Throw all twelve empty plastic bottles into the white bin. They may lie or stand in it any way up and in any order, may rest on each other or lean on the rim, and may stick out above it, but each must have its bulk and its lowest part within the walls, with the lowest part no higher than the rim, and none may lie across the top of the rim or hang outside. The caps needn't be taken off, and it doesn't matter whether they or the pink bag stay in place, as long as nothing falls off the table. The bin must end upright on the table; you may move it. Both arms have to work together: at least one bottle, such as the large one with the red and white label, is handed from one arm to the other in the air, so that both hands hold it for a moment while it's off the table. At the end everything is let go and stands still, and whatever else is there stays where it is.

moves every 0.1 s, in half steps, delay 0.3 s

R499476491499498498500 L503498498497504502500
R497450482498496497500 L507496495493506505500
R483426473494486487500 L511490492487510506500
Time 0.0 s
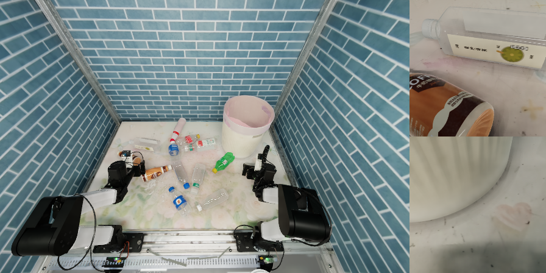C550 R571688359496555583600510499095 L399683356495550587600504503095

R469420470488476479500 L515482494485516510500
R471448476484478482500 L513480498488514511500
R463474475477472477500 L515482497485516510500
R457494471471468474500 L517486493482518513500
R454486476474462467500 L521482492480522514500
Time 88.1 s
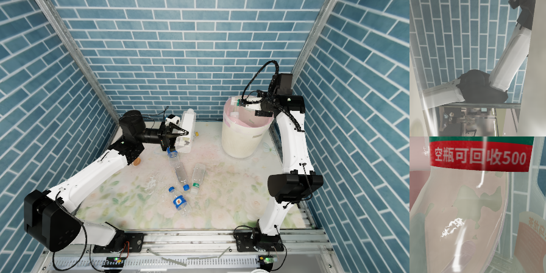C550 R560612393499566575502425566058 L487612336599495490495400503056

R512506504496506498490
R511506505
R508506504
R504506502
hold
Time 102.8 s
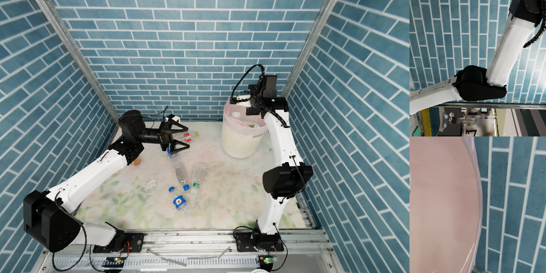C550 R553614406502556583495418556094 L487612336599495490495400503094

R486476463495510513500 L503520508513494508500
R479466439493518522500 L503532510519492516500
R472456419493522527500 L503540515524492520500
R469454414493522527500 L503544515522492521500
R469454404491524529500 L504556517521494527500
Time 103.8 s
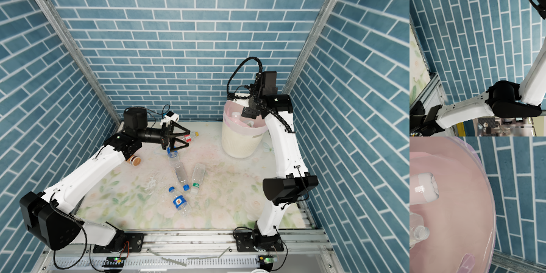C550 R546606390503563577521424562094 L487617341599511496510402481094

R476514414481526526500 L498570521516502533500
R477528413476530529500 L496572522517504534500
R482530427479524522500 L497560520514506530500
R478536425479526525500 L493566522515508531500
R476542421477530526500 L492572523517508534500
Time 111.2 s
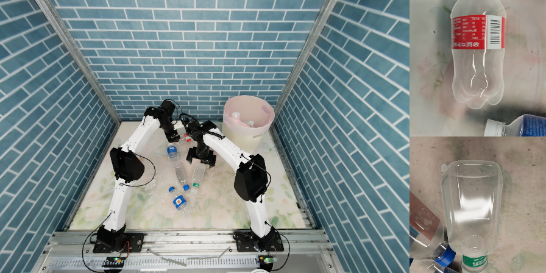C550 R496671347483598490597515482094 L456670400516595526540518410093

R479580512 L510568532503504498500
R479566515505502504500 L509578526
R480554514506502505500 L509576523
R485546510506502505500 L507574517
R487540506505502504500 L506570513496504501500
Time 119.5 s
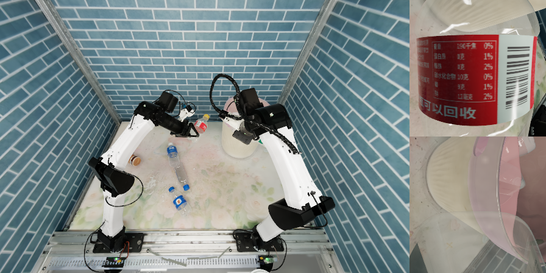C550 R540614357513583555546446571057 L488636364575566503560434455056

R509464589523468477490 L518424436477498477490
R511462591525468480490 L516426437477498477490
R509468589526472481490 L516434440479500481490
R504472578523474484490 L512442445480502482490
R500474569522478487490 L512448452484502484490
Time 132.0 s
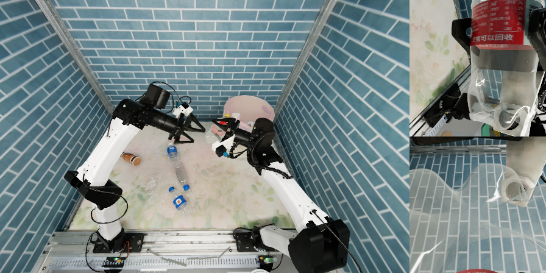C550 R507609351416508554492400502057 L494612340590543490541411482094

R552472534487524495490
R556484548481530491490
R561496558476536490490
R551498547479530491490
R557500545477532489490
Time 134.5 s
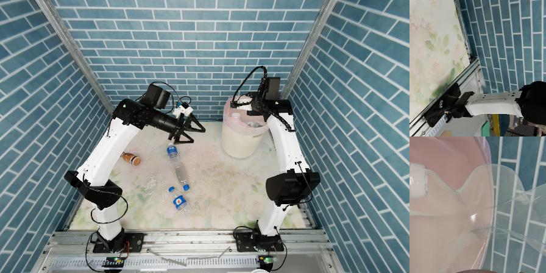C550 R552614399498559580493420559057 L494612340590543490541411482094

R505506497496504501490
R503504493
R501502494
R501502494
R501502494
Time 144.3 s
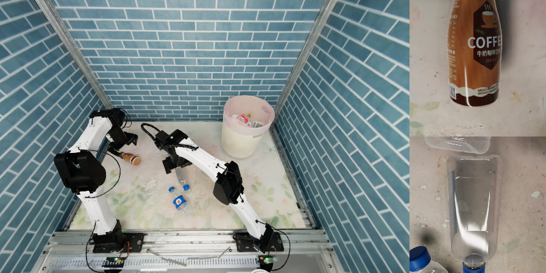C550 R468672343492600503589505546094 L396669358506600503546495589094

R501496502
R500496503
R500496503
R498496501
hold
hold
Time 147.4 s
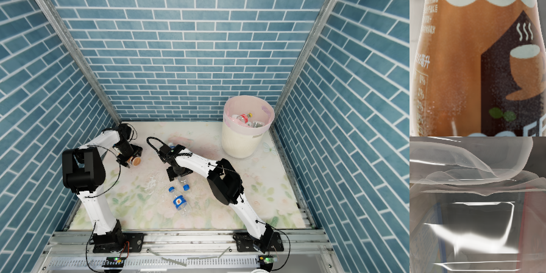C550 R466697344492600503590506543082 L395694356506600503547495588087

R500496503
R501496502
R501496502
R501496502
hold
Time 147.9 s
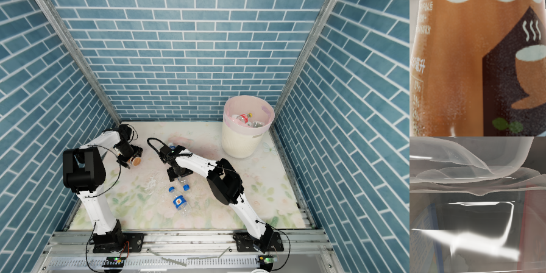C550 R467698344492600503590505542082 L395695356506600502548495588087

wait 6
R500498500502500499460 L500500500500500500460
R500496500502500499460 L500500500500500500460
R500496503500500500468 L500500500500500500467
R500498503500500500480 L500500500500500500480
R500498503503500500480 L500500500500500500481
R497496502501500502480 L501500502500500500481
R500498503
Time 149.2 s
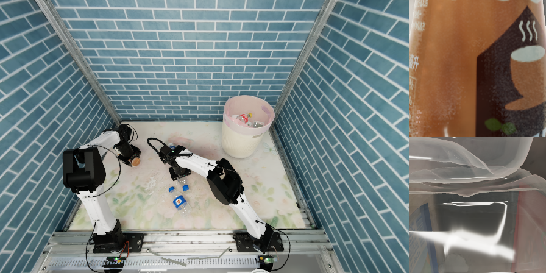C550 R467698344492600503590506542052 L395695356506600502548495588055

R500498503
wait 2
R493474500502498499490 L502478503
R488450501 L503458505500502497490
R492406506506492501490 L519422506504506492490
R502384503509486499490 L533396506506512488490
R529378499511478495490 L558388495510520480490
R547368501514472492490 L575380488514526475490
R557376504517470493490 L583392482516528474490
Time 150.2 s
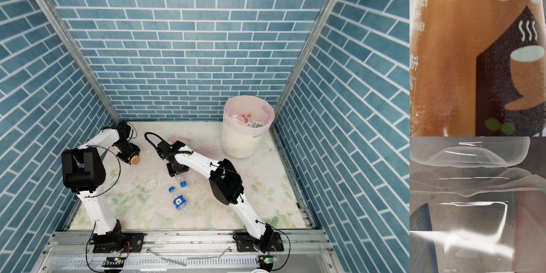C550 R463686346488599507590508544052 L395689358507600503549494587055

R557392511519470492490 L580406485517528473490
R560412516517472490490 L573422485516526474490
R545448515513478491490 L553442492512518479490
R545448515513478491490 L553444492513518481490
R546442516516476491490 L559442493515520480490
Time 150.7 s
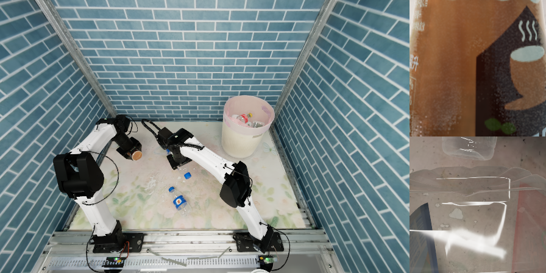C550 R470662346487598515582502558052 L406675356520598506559483579055

R554430518520474490490 L566432492518522477490
R543442516517480493490 L554438493518518480490
R544440518520480493490 L553438492518518480490
R548444520519478492490 L556440489519520479490
R559438524522476489490 L565436488518522477490
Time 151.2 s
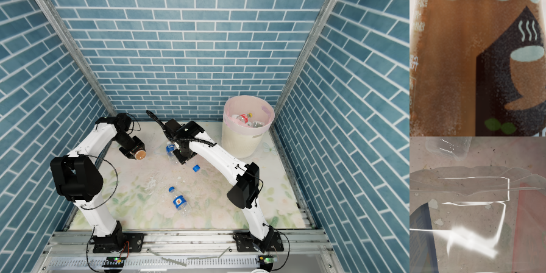C550 R477652349488597521574495567052 L413671355528596507564477573055

R547454518517482490490 L555446488516520481490
R549454517518480487490 L556446485515520480490
R550458518517480486490 L557444484517520478490
R558452523520478483490 L565438481517522476490
R548462520516484488490 L556444482515518480490
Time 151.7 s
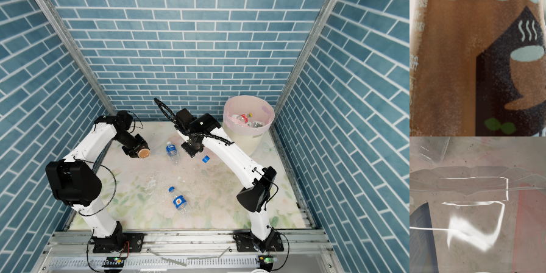C550 R486639352486594532567485573052 L420666354536593509568467565055

R548454520520482486490 L557442479515518480490
R549450521521482485490 L558442478515520477490
R557446528523480484490 L567434477519524474490
R545458525518486487490 L555440481517520478490
R545450525522484487490 L557438477517520478490
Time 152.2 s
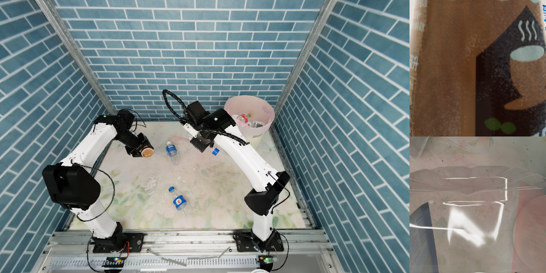C550 R495629354488590541557472578052 L428661352546588510571457556055

R547442528524484485490 L560432477515520477490
R556432534527482483490 L569424473519522474490
R544444530524488488490 L557430479518518477490
R556436537527486483490 L566414475520522473490
R566428548532482480490 L580400470522526469490
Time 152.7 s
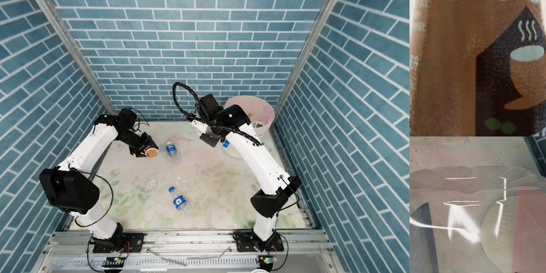C550 R506621358491586550547460578052 L437656349554584508572449547055

R572426564535480477490 L588392469523530467490
R571428569535480477490 L588394465523530467490
R557434570534478478490 L576398465521526468490
R528452554526482484490 L554422472516520474490
R521464561522482487490 L555420473516520474490
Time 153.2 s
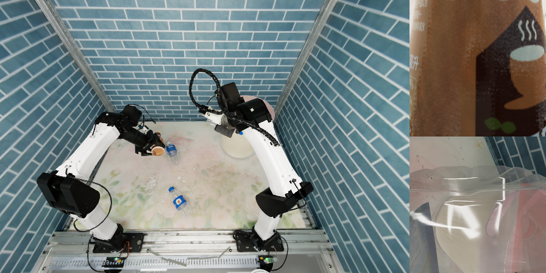C550 R521611365497579561536444574052 L449646346564576506571438534055

R524474571522480487490 L559416473517522473490
R530476587524478485490 L570408470521524471490
R520486577519484489490 L556426475517520476490
R514500581516480488490 L553430475514520475490
R513510591516478488490 L556428475516522474490
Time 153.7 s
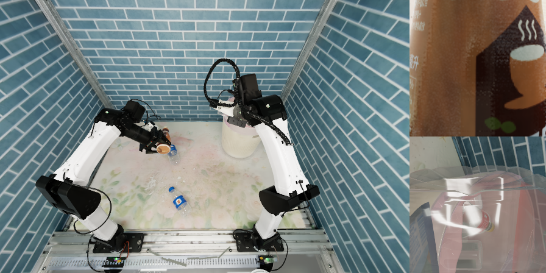C550 R532603373501570571524431568052 L458637344572569504567429523055

R523514604516476488490 L566418472516524471490
R517516586513482491490 L557434477514522475490
R511520588513480491490 L557440479511522475490
R515520587516478491490 L557442479510522476490
R522524597517478490490 L564434479513524474490
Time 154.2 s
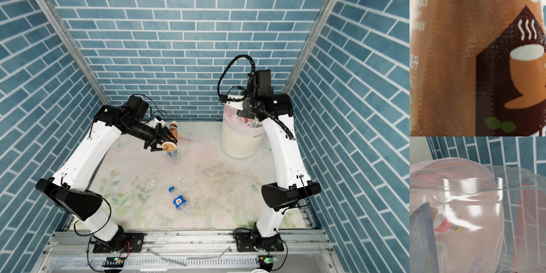C550 R539603383501565576515425564052 L466629341577563502563423512055

R520526584511482492490 L553442477511522475490
R514528578513482494490 L549444475510520476490
R507524569513482494490 L542448480511518477490
R509520565514482495490 L543446481513518476490
R514520561512484496490 L542448480511518477490
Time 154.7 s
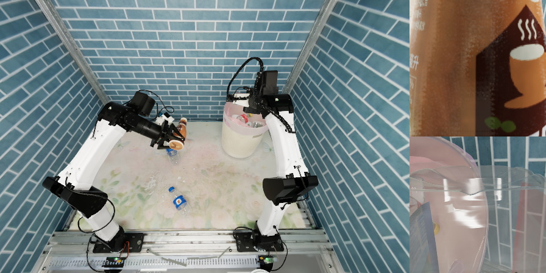C550 R547607395499561580505421561052 L475623339582557496557418503055

R509524557510486497490 L538452485511516477490
R504528551508488497490 L533454488510516480490
R499528547506488498490 L531456488510514480490
R500526544506488498490 L529458489510514480490
R504526544504490499490 L526462484510514483490
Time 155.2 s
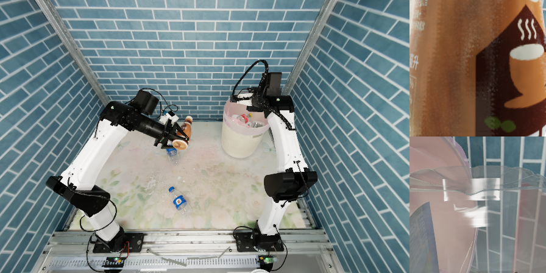C550 R551608400496556582499417556052 L480619337585553492553415498055

R505530541504490499490 L527460486510514483490
R505530541504492499490 L525458487510512483490
R499526537504492499490 L522462487508512484490
R496520532503494500490 L518468487507510485490
R494520529503494500490 L516470488507510485490
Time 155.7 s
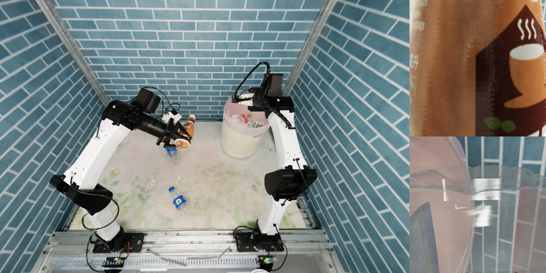C550 R553610404494555584496416555052 L483617337586551491550414495055

R495520528 L514472488507510485490
R495520528 L514472488507510485490
R494520526 L515472490507510485490
R496520522 L513474491506508488490
R498514514 L510480493506506491490
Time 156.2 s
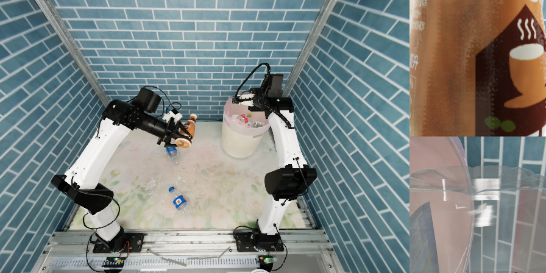C550 R553610404494554584495416554052 L483616337586550490549413495055

R500504507 L505484497505504494490
L502488499505502497490
L500492500
L498496501
hold
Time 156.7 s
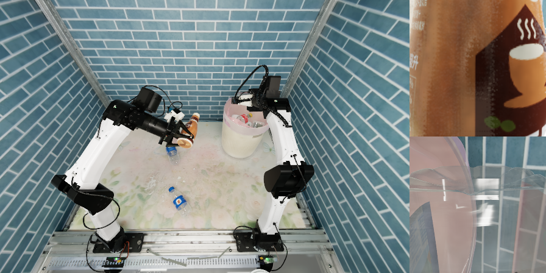C550 R552613408492554584494416553052 L486614336588545487544411491055

hold
hold
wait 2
R499498498500500500540
R499498498500500500540
R499498498500500500533
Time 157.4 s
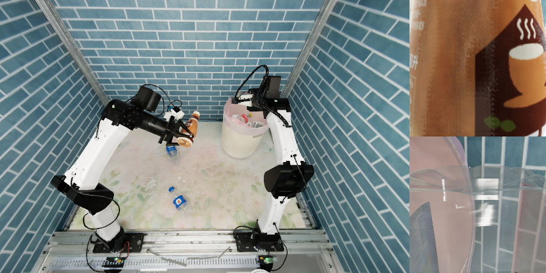C550 R552613408492553584494415553052 L486613336589545488543411490055

R499498498500500500506
hold
hold
hold
hold
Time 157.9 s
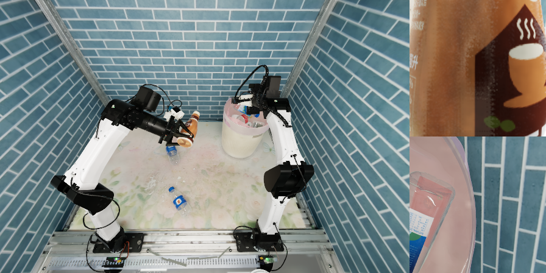C550 R552613408492553584494415553094 L486613336589545488543411490055

R486488483502492503500
R472478468506484505500
R458468444510474507500
R447452425515468511500
R443436420521466512500
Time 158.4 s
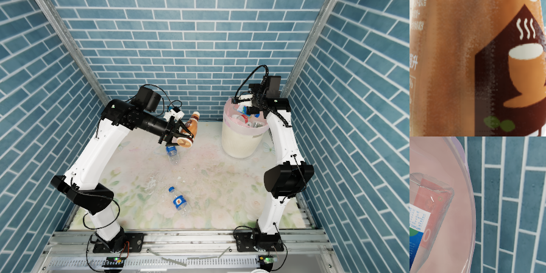C550 R551614407489554584494416553094 L486613336589545488544411490055

R440432420525464511500
R440446420524464513500
R443460423520464510500
R442466421520462510500
R439466418521462512500
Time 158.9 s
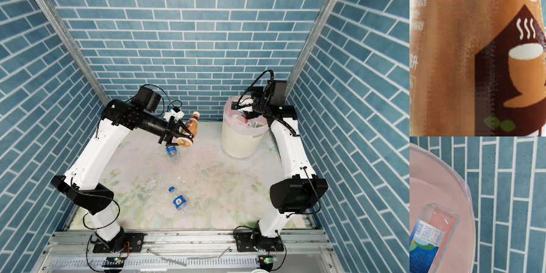C550 R544608394473548584491412547094 L486613336589545488544411490055

R443472420519464513500
R440474420520460515500
R435476419522456514500
R442482433518462512500
R438484431518460512500
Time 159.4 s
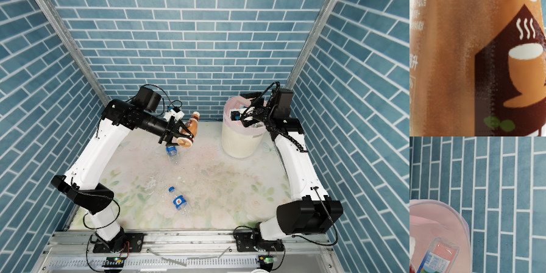C550 R534604378451536579489407536094 L486613336588545488544411490055

R431486427521456512500
R440492437517462510500
R437492432518460512500
R435492429520458510500
R445496436516464508500
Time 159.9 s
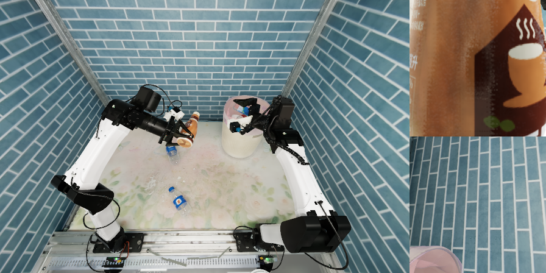C550 R525604366432526569489404526094 L486613336588545488544411490055

R441496431517462510500
R439498428519460509500
R444504435513464508500
R438502436515464507500
R432504438515464507500
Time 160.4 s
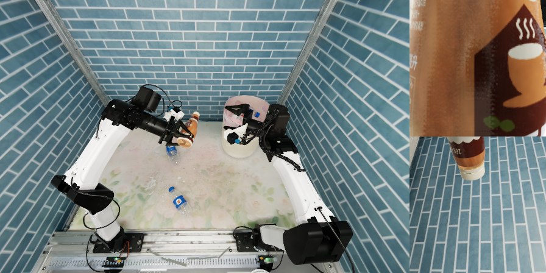C550 R516605356418516555490401514094 L486613336588545488544411490055

R429508438515466507500
R424506451512472506500
R418502468509480506500
R410504481506484505500
R432512494501490502500
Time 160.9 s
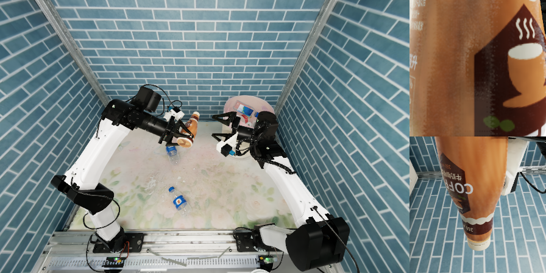C550 R504606346408510538491401504094 L486613336588545488544411490055

R444512511
R452500515
R449492512502506503500
R454492511502506503500
R465494513501506502500
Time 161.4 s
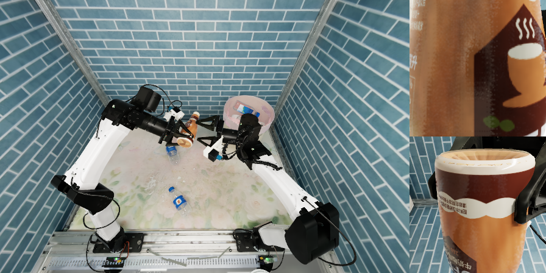C550 R490608342404508526492400500094 L486613336588545488544411490055

R472492513501506502500
R476492512501506502500
R477494506
R477496506
R479496505
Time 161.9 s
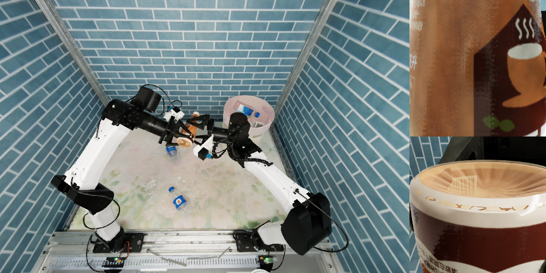C550 R482608344404507526492400499094 L486613336588545488544411490055

R480494507
R485494506
R489494505
R494494502
R494494502
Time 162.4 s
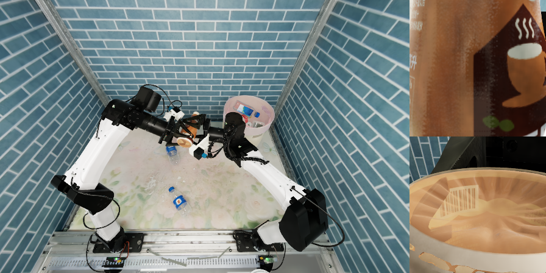C550 R478608344404508526492400499094 L486613336588545488544411490055

R496494501
R496494501
R496494501
R497494500
hold
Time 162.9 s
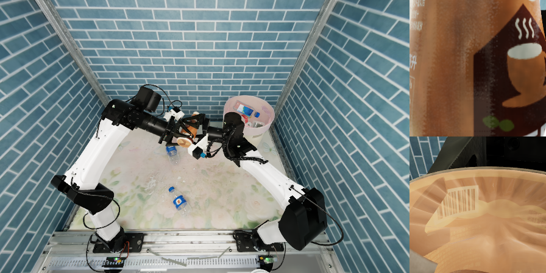C550 R478608345404508527492400499094 L486613336588545488544411490055

hold
R500500500498500501460
R500500500500500500460
R502500499500500500460
R502504499499500498479
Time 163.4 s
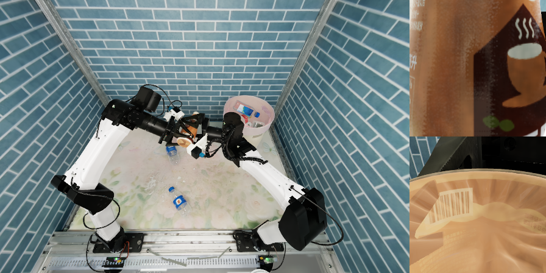C550 R477608345404507528492400499086 L486613336588545488544411490055

R502504499499500498482
R502504499499500498482
R502504499499500498482
R502504499
R500504497
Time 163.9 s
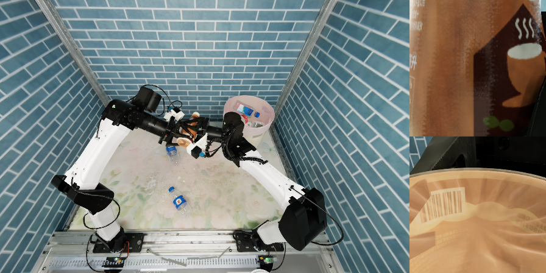C550 R477607345404506528493400499054 L486613336588545488544411490055

R502504499
R502504499
R500504500
R499504498
R500504500
R500504500
R500504500
R500504500
R500504500
R500504500
R500504500
R500504500
R500504500
R500504500
R500504500
R500504500
R500504500
R500504500
R500504500
R500504500
R500504500
R500504500
R500504500
L500498500502500499540
R500504500 L500498500502500499540
L499500498500500500529
R500488500 L498504494
R500484500506500505490 L497504492
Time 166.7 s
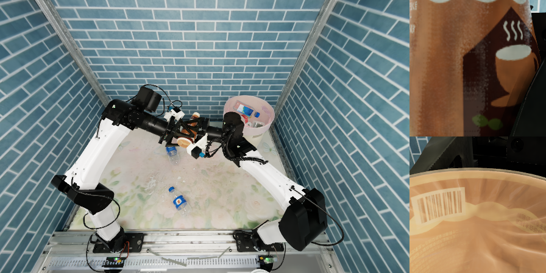C550 R477608345405508528491400500054 L486613336589545488544411489079

R500484500506500505490 L497504492
R500486500503500505490 L495504493
R526494499 L480504514503498500500
R550504498 L468502535512498499500
R576508500498506501490 L451498552520496498500
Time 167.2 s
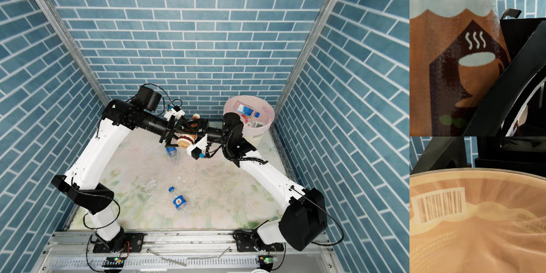C550 R477609345405508528491400500054 L486613337589544488543411488094

R590498499498508501490 L442498561526494499500
R593488495498510501490 L442502561527494500500
R567488491 L459506546520498500500
R564492504489510498490 L453506544520494503500
R563494516482516496490 L443504543522490507500
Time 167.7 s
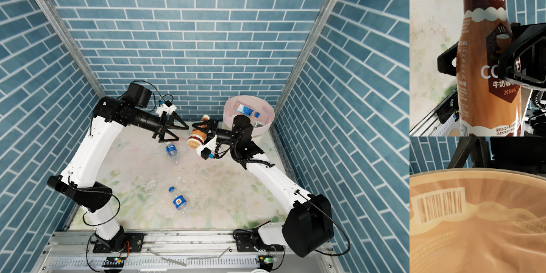C550 R490611347407508535491400501054 L477611345589545498544412481094

R572494525479522495490 L430504547523486508500
R574476531479528495490 L419504541525478511500
R569462535481532494490 L414502531525474514500
R558462530484530494490 L426494523525478514500
R562468535481534494490 L423488523528474515500
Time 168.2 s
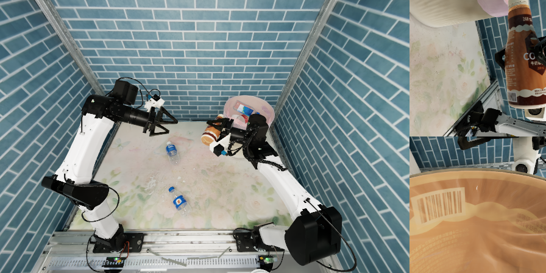C550 R502611352411513543490401509054 L466612353588546509547415476094

R566478541475538493490 L417496522526470516500
R556482537478534493490 L430504518519474513500
R561486540476536490490 L426498516520468515500
R567498546470540489490 L420498515522464517500
R557504538473534490490 L436502514515470514500
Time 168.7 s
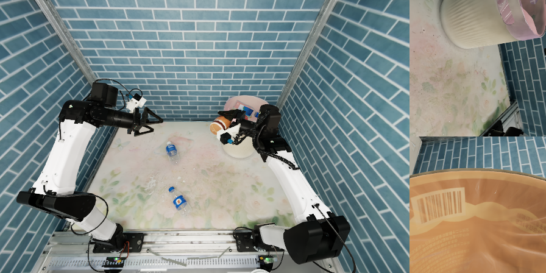C550 R512604359421519558490402519054 L450612355581551528557421478094

R564508538472536488490 L428502509515466514500
R569512539471538486490 L424504507515462514500
R583512551468546483490 L410518498512452514500
R589518552466548483490 L405512494516448513500
R589530552464548484490 L408510492518448512500
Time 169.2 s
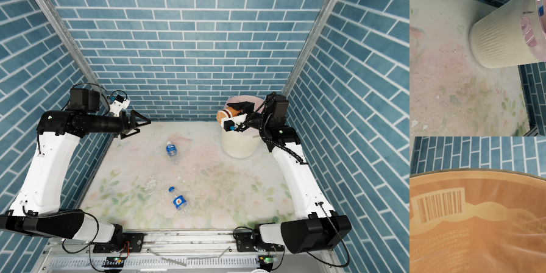C550 R523600368437532571490406534054 L435613353569555547568428484094

R589542552462550485490 L409510493518446512500
R566540534470538489490 L435506505513460508500
R564538531470536489490 L437508505512462506500
R561532528474534491490 L440510506513462505500
R561522530479534491490 L440516501511462505500
